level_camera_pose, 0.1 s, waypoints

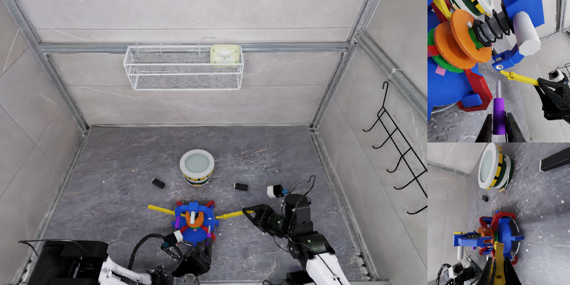R 112 744 340, -70 47 53, 55 84 -2, 11. L -19 789 259, 47 24 85, 50 -86 -3, 12. Camera 885, 0 76 65, 100 0 0
R528686335430547553555584498011 L495697315547524585550414497012

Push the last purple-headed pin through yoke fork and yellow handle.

R526686335430547553554584498000 L496697314546526585551414498000
